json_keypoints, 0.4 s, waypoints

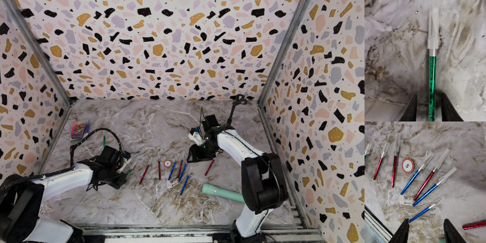R 305 -141 93, 4 48 -88, 34 -83 -44, 44. L 253 182 14, 29 -16 -94, -49 -87 0, 30. Camera -136 -75 877, 64 -2 -76, -2 -100 1
{"right": {"points": [300.7, -198.5, 198.1, 294.2, -114.4, 107.0, 316.0, -167.5, 78.8]}, "left": {"points": [218.0, 201.1, 127.4, 240.8, 160.1, 14.1, 265.1, 204.0, 14.2]}}

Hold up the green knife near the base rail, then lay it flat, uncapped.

{"right": {"points": [314.4, -186.3, 202.0, 314.9, -96.3, 116.4, 333.5, -148.7, 85.2]}, "left": {"points": [217.5, 202.0, 125.7, 239.0, 160.7, 12.4, 263.1, 203.6, 12.0]}}
